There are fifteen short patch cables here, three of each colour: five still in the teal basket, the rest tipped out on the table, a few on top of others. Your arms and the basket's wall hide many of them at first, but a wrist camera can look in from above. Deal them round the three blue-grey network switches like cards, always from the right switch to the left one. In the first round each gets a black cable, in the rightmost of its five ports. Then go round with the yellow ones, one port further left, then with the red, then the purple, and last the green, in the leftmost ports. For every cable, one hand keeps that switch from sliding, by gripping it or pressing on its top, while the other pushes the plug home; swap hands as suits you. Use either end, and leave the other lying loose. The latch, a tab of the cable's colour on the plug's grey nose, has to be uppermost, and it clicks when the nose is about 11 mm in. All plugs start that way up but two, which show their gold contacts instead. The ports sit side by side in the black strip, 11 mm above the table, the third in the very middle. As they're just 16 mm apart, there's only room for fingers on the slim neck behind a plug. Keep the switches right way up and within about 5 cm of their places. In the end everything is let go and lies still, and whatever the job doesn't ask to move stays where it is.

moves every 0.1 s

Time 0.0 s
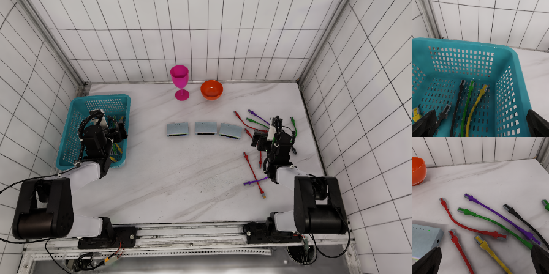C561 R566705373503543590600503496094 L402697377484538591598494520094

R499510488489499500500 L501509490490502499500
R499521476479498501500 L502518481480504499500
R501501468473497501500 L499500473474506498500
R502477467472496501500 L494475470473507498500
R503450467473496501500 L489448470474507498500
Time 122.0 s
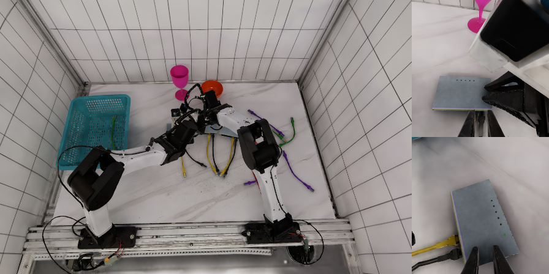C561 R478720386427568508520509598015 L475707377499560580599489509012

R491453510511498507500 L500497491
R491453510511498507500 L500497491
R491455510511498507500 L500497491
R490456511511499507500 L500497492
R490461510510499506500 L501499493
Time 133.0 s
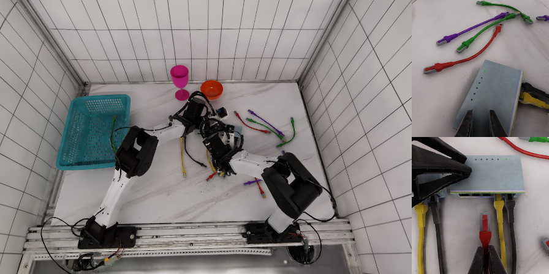C561 R524720361515575565598498480005 L523720387585551516518500402016

R503511516 L496511499498498503500
R503513516 L496511499498498503500
R500510513500499502495 L496511499498498503500
R499508510 L496511499498498503500
R496504505499498502495 L496511499498498503500
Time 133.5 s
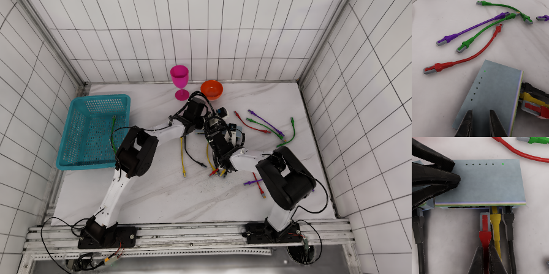C561 R527725365517574565598497478005 L523720387585551516518500402016

R496503503498498502495 L496511499498498503500
R496501502 L496511499498498503500
R496501502 L496511499498498503500
R495501502 L496511499498498503500
R495500502 L496511499498498503500
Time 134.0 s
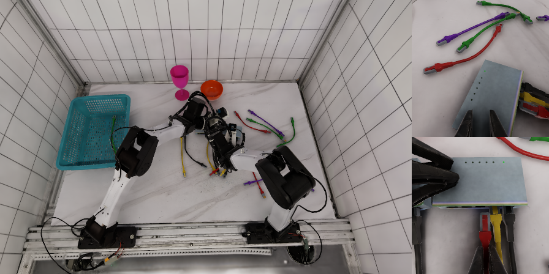C561 R527725365516575564598497479005 L523720387585551516518500402016

R496500502 L496511499498498503500
R496499502 L496511499498498503500
R497499502 L496511499498498503500
L496511499498498503500
L496511499498498503500
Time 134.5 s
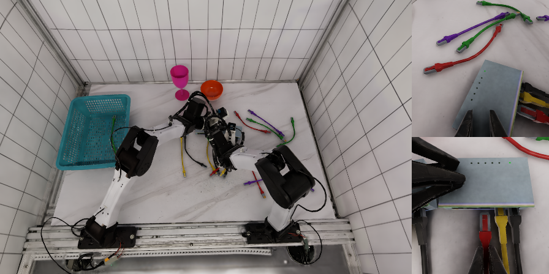C561 R526725366514576564598499480005 L523720387585551516518500402016

L496511499498498503500
L496511499498498503500
R501500500 L496511499498498503500
R501500501 L496511499498498503500
R502500503 L496511499498498503500
R502500505 L496511499498498503500
R502500505 L496511499498498503500
R501499505 L496511499498498503500
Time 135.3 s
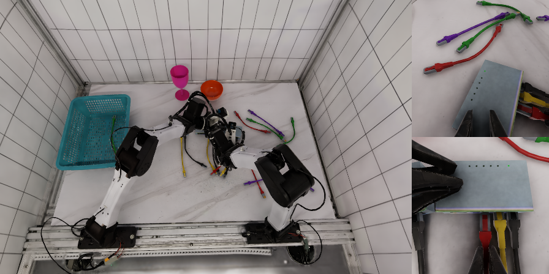C561 R527725367515576563598498479005 L523720387585551516518500402016

R500499503 L496511499498498503500
R500499502 L496511499498498503500
L496511499498498503500
L496511499498498503500
L496511499498498503500
L496511499498498503500
L496511499498498503500
L496511499498498503500
L496511499498498503500
L496511499498498503500
L496511499498498503500
L496511499498498503500
L496511499498498503500
L496511499498498503500
L496511499498498503500
R499500501 L496511499498498503500
R499500502 L496511499498498503500
R500500504 L496511499498498503500
R500500506 L496511499498498503500
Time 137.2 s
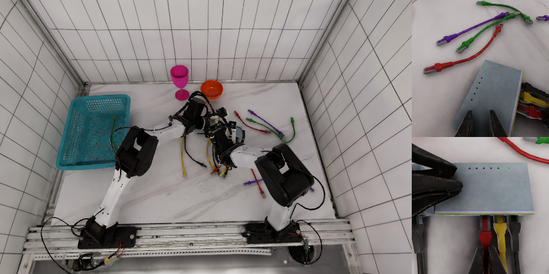C561 R527725368515576563598498480005 L523720387585551516518500402016

R501499508 L496511499498498503500
R501499509 L496511499498498503500
R501499508 L496511499498498503500
R501499506 L496511499498498503500
R501499505 L496511499498498503500
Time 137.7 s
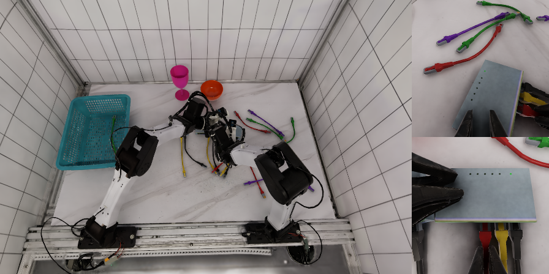C561 R527725370514576563598498480005 L523720387585551516518500402016

R501499504 L496511499498498503500
R501499503 L496511499498498503500
R500499502 L496511499498498503500
R500499502 L496511499498498503500
R500499502 L496511499498498503500
R500499502 L496511499498498503500
R500499502 L496511499498498503500
R500499502 L496511499498498503500
R500499502 L496511499498498503500
R500499502 L496511499498498503500
R500499502 L496511499498498503500
L496511499498499503500
L496511498498499503500
L496511498498499503500
R500500501501500500514 L497511498498499503500
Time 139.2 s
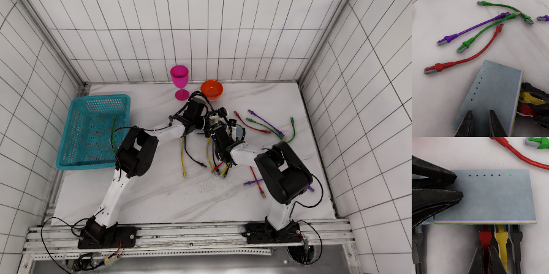C561 R527725370515576563598498480006 L523720387585551516518500402016

R500500500501500500505 L496511498498499503500
R501500500 L496511498498499503500
R501501496 L496511498498499503500
R501496494500500499500 L497511498498499503500
R501490494501500500500 L496511498498499503500
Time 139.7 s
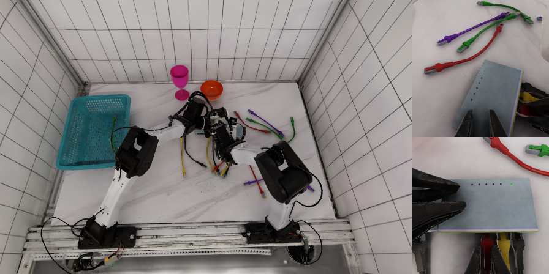C561 R527725372514574565598500479010 L523720387585551516518500402016

R499473497505500503500 L496511497497499504500
R497455499509500506500 L495511496496499505500
R494446500511498507500 L495499495495499506500
R493449498510496507500 L494487494494499506500
R499471484502486502500 L496471496496499504500
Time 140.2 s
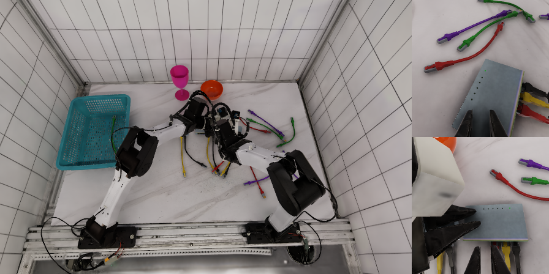C561 R525709375507566575598510482010 L523720387583554516520499402016

R503489472495477497500 L499456498498500501500
R518503450490465493513 L500454498
R527510434487457490513 L502452499502501497500
R536513430488457490508 L503453499504502495500
R536513433491458491500 L504453500505502494500
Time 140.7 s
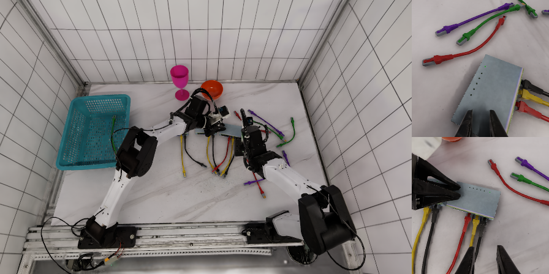C561 R540705361489570571599503513023 L522720386580559515521496402016

R529520447493468493500 L505452501505502494500
R521528457494477495500 L505452501505502494500
R505532468493484498500 L505452501505502494500
R494531474492488500500 L505452501505502494500
R489520481494491502500 L505454501506502493500
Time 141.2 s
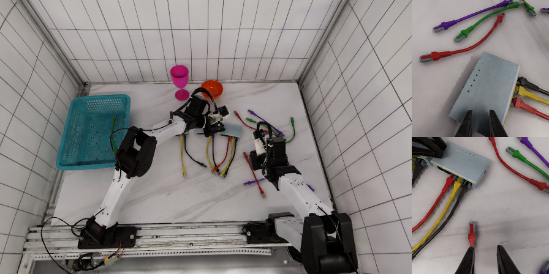C561 R551712351482574565595497530023 L521720385578561513522494403016

R490515486496493502500 L507455504507502492500
R491511487496495502500 L508460505507502492500
R492510487496496502500 L507472504506502494500
R492510487496496503500 L505486503504502496500
R492510487496496503500 L503498501
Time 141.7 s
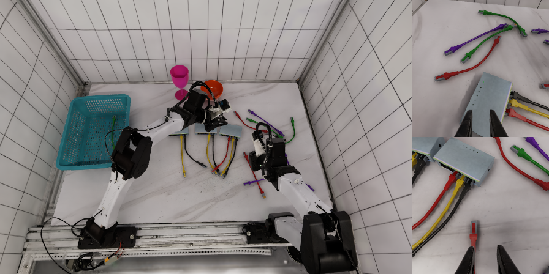C561 R550713351480574564594497533023 L523708386582555516520498402016

R492510487496497503500 L501502501
R494508489496497502500 L501503501
R496504492498498502500 L500504501
R498501495 L500504500
R498501496 L500504500
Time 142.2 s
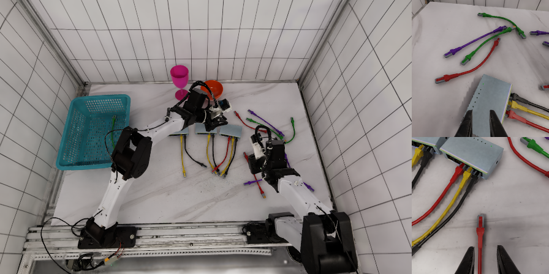C561 R549715348477575562594500535023 L523708387583554516520499402016

R499501498 L500504500
L500505500
L500504500
L500504500
L500504500
L499505500
L499505500
L499505500
R498499505502502500500 L491505503500497502500
R495499510504504500500 L482505506500494503500
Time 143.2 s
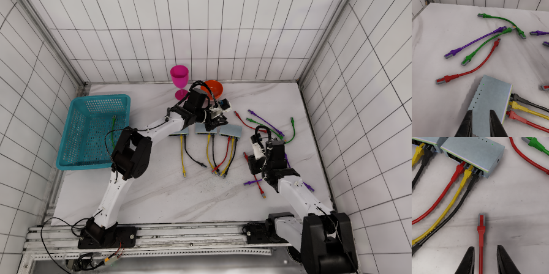C561 R549715348476575561594501535023 L523708387583554516520499402016

R492505512505502500500 L457505508499488505500
R490512513505501500500 L433502510498483508500
R495519509503501500500 L425491513500481507500
R497522507503501500500 L431480517503482504500
R500518505502502500500 L455480512504488502500
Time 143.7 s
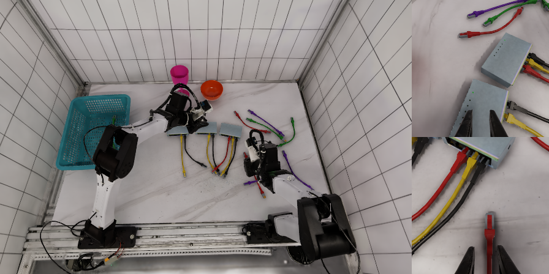C561 R546724348476577559593501536023 L500713389573563527536497407016

R501514503501502499500 L474488504502493501500
R500504506503501500500 L489493500501496501500
R500499507504501500500 L494495497
R500498506503501500500 L496491498
R500498505 L496491498
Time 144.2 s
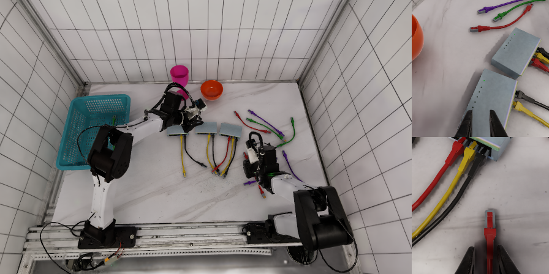C561 R546727348477577560594501535023 L496713390572563530540498408016

R500498504 L496491498
R500499504 L496491498
R500499503 L497490499
R500499503 L499491500
R500499502 L500495500
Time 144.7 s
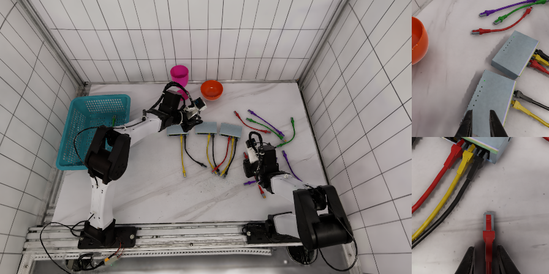C561 R546727349477576561594500534023 L495710389571563532541500409016

hold
L499504499
L499504499
L500503500
hold
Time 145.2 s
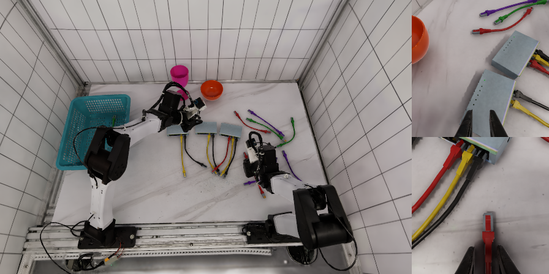C561 R546727349478576561594500534023 L495710389571563532541499409016

hold
hold
R499499500500500500477
R499499500500500500477
R500499500500500500491 L500501500
R500499500500500500495 L500502499
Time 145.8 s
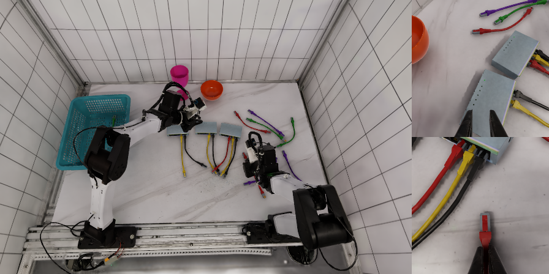C561 R546727349477576561594500534005 L495710389571563532541499409016

R501500499500500500495 L501502502
R501501498499500500495 L501502505
R501499498497500499495 L501504508
R501497497494501499495 L502506509501501499500
R498483508494501499495 L502514506
R494469519495500499495 L500521503
R492455524496500499495 L500523502
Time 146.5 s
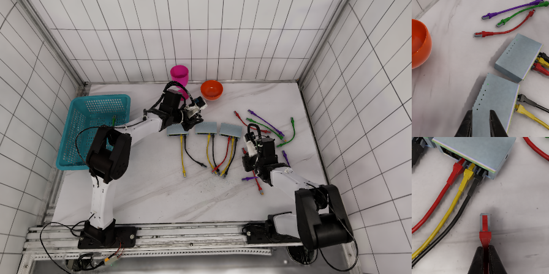C561 R545720354478578559594501534005 L496710391572562533541500409016

R493451520496500499495 L499522501
R499452508496504499495 L499523501
R503453500497508499495 L498526499
R495459491498515499495 L498529498497501501500
R486465488500521500495 L498529498497501501500
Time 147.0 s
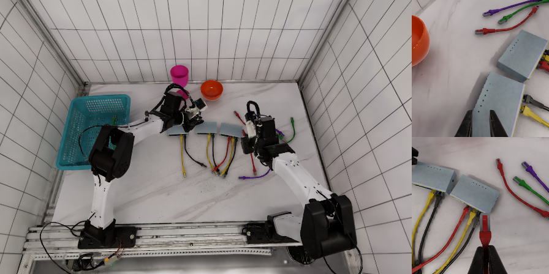C561 R540698361482575563596500528005 L496714392572561533541501409016

R463481478500524501495 L498529498497501501500
R451492473501526502495 L498528498
R439507471501525502495 L497528497
R437517475502524502495 L497528496
R444528489502520501495 L497525496
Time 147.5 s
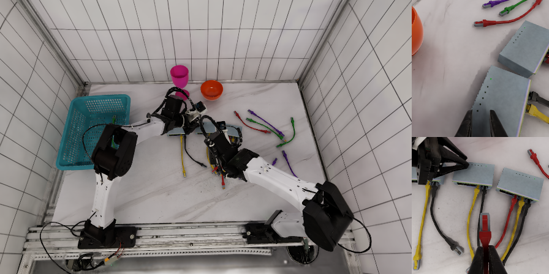C561 R511699348490576564599501515005 L496719392572562533541500409016

R450530501503515501495 L497522497497501501500
R469529522504511502495 L497519497
R482528537506508503495 L497517497
R497527541505506501495 L497515497
R505528540504506500495 L497515497
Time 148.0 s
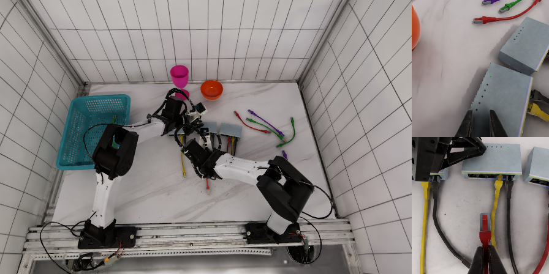C561 R500716354497577564600499505005 L496720392572562533541500409016

R506519531503504499495 L497516497
R504511521502502499495 L497514497
R500502512 L497514497
R499498508 L497514496498500502500
R501499506 L497514496497500503500
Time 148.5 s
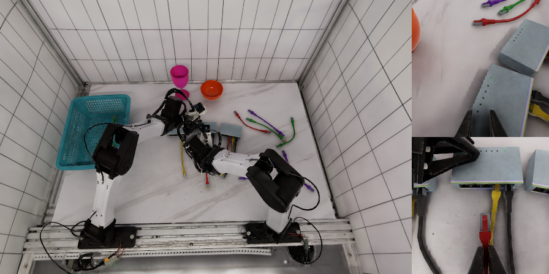C561 R501719360499576565600499502005 L497721392574560532540500408016

R502501504 L496514496497499503500
R503501504 L496513496497499503500
R502501503 L496513496497499503500
R502501502 L497513496497499503500
L497513496497499503500
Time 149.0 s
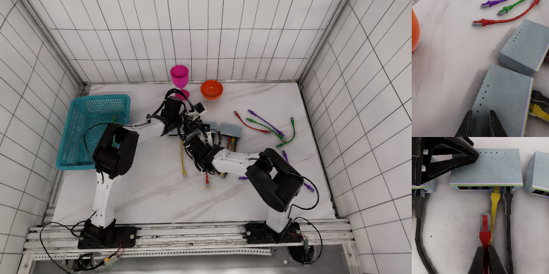C561 R501720361500576565600499502005 L497721392574559532540500408016

L497513495497499503500
L497513495497499503500
L497513495497499503500
L497513495496499504500
L497513495496499504500
R500501502 L497513495496499504500
R499501504 L497512496497499503500
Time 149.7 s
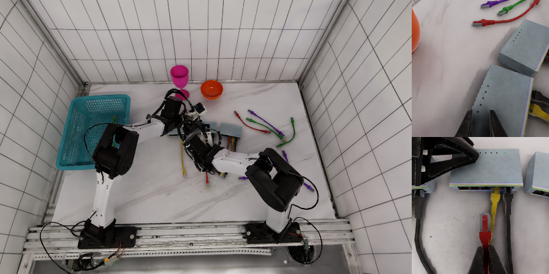C561 R501720361500576565600498502005 L497721392574559532540500408016

R499504509 L497511496497499503500
R499505514501501501495 L497512496497499503500
R500508517 L497512496497499503500
R500509517501501501495 L497512496496499503500
R498508515 L497513495496499504500
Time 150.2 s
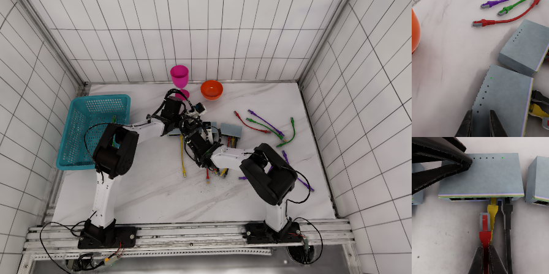C561 R502724366502576565600497500005 L497721392574559532540500408016

R496506513500500501495 L497513496496499504500
R496503509 L497512496497499503500
R498504505 L497511496497499503500
R499503501 L497511496497499503500
R498502499 L497511496497499503500
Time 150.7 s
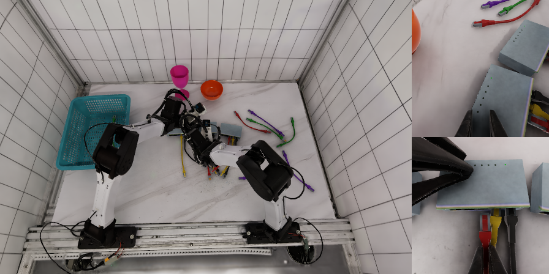C561 R502725369502575566600498499005 L497721392574559532540501408016

R498502499 L497511496497499503500
R498502499 L497511496497499503500
R498501499 L497512496497499503500
R499501499 L497512496497499503500
L497511496497499503500
L497511496497499503500
L497511496497499503500
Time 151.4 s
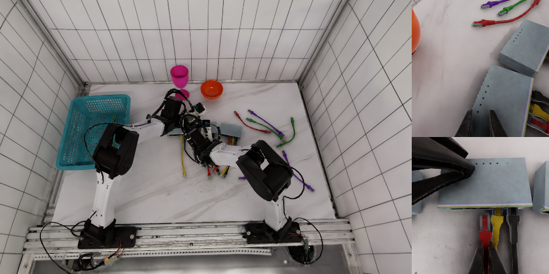C561 R501725369501576565600498500005 L497721392574559532540501408016

L497511496497499503500
L497511496497499503500
L497511496497499503500
L497511496497499503500
R500500501 L497511496497499503500
L497511496497499503500
R500501504 L497511496497499503500
R500501506 L497511496497499503500
R500501506 L497512496497499503500
R500500506 L497511496497499503500
R499499504 L497511496497499503500
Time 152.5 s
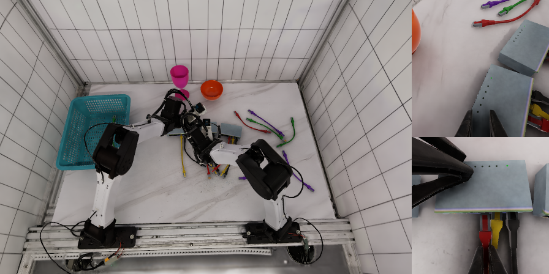C561 R502725371502576565600498500005 L497721392574559532540501408016

R499499503 L497511496497499503500
R498500502 L497511496497499503500
L497511496497499503500
L497511496497499503500
L497511496497499503500
L497511496497499503500
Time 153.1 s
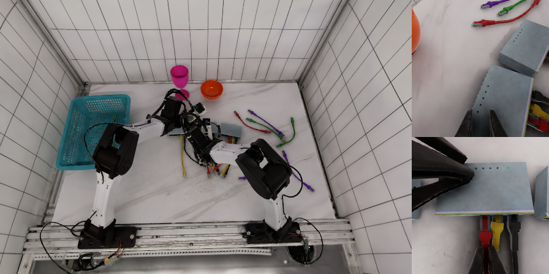C561 R501725371501576565600498500005 L497721392574559532540501408016

L497511496497499503500
L497511496497499503500
L497511496497499503500
L497511496497499503500
L497511496497499503500
L497511496497499503500
L497512496497499503500
L497511496497499503500
L497511496497499503500
R500500501 L497511496497499503500
R500500503 L497511496497499503500
R500500506 L497512496497499503500
R501500507 L497511496497499503500
R501500508 L497511496497499503500
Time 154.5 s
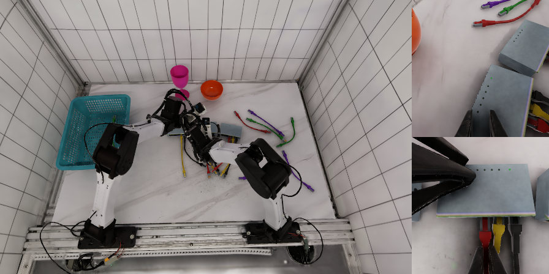C561 R501725372502576565600498500005 L497721392574559532540501408016

R501500509 L497511496497499503500
R501500508 L497512495496499503500
R500500504 L497512495496499503500
R501500504 L497511496496499503500
R500500503 L497511496496499503500
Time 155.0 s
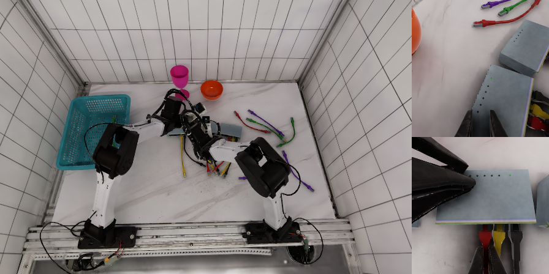C561 R501725374502576565600498500005 L497721392574559533540501408016

R500500502 L497511496496499503500
L497511496496499503500
L497511496496499503500
L497511496496499503500
L497511496496499503500
L497511496496499503500
L497511495496499503500
L497511495496499503500
L497511496496499503500
L497511496496499503500
R500500501500501500514 L497511496496499503500
R500500500500501500505 L497511496496499503500
L497511496496499503500
R503500496 L497511496496499503500
